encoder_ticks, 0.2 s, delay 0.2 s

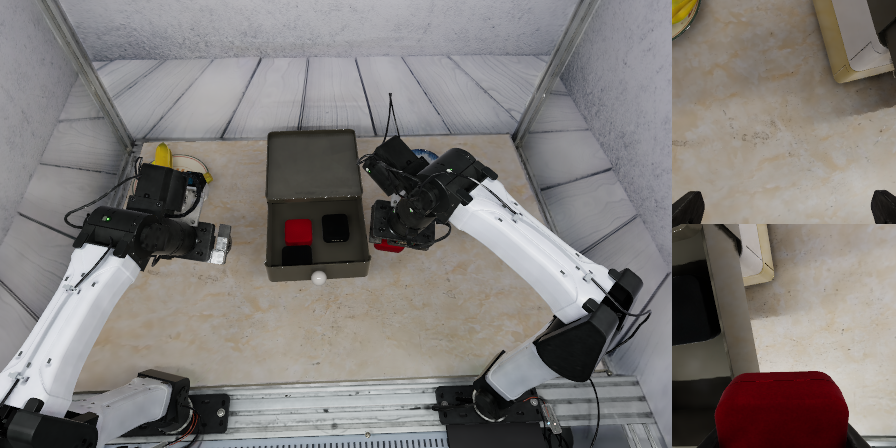R joints 42 87 95 -81 6 47, 245 -109 241, 28 12 -95, -9 -98 -15, 56. L joints -15 65 68 -63 -1 -3, 263 242 216, 49 -12 -86, -20 -98 2, 95. Camera -155 15 867, 57 -3 -82, -4 -100 2
2523,3042,3132,1129,2113,2582,56,1881,2789,2819,1332,2039,2016,95

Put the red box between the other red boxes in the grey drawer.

2607,3145,3272,1121,2145,2613,43,1918,2766,2771,1406,2070,2081,95
